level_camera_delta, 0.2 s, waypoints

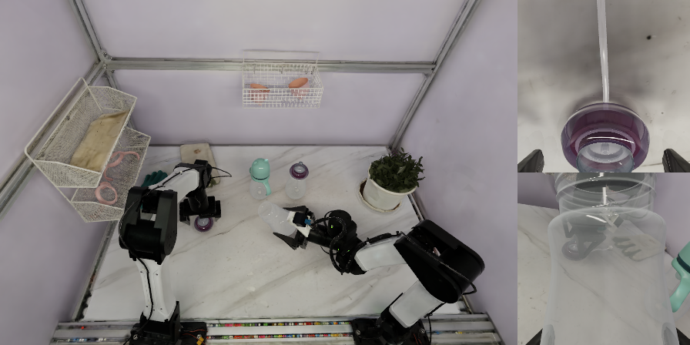R 90 743 429, -88 18 44, 37 -32 87, 78. L -176 835 490, -1 100 -2, 99 1 15, 85. Camera 870, 2 76 65, 100 -2 0

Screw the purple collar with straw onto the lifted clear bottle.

R500500500500500500459 L501515498501501500501
